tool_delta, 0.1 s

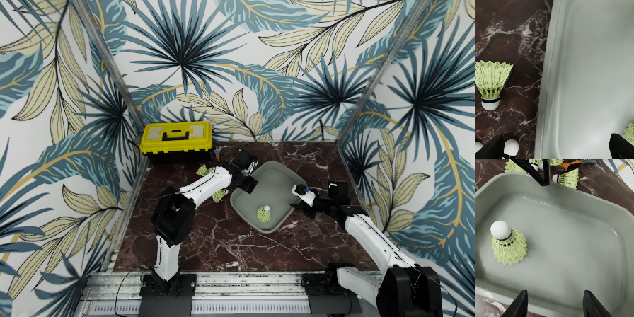R 251 756 375, -65 59 47, 47 -18 86, 49. L 45 782 478, 26 89 37, 80 1 -60, 88. Camera 897, 1 79 62, 100 -2 0

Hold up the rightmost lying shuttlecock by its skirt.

R500500500500500500501 L512469508496498506501
